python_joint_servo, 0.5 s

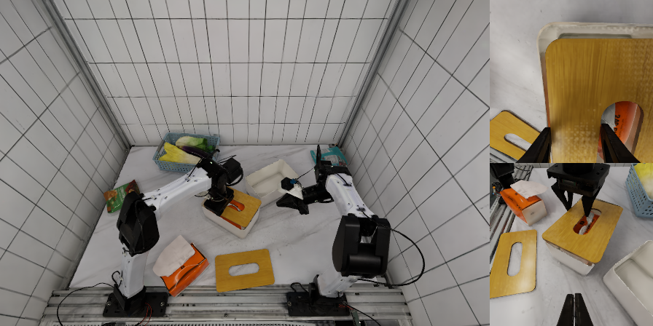R joints -5 92 72 -74 -57 -94, 281 -187 182, 3 84 -55, 100 -4 -1, 4. L joints -43 118 106 -76 -1 -102, 301 29 113, 5 -2 -100, 85 -52 5, 44. Camera -131 -63 885, 65 0 -76, 0 -100 0
right.servo_j([-0.092, 1.613, 1.265, -1.287, -0.987, -1.642])
right.gripper.move(0.004)
left.servo_j([-0.755, 2.066, 1.852, -1.325, -0.017, -1.783])
left.gripper.move(0.044)

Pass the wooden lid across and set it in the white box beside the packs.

right.gripper.move(0.002)
left.servo_j([-0.756, 2.056, 1.843, -1.343, -0.010, -1.786])
left.gripper.move(0.000)
